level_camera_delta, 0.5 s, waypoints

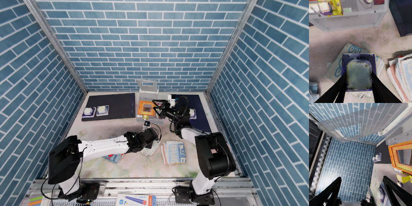R 6 555 447, -85 -7 52, 5 97 22, 93. L -43 731 309, 17 83 53, 97 -4 -24, 50. Camera 800, 1 77 64, 100 -1 0

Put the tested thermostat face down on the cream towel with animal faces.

R501501500500501500501 L493519501502499505458
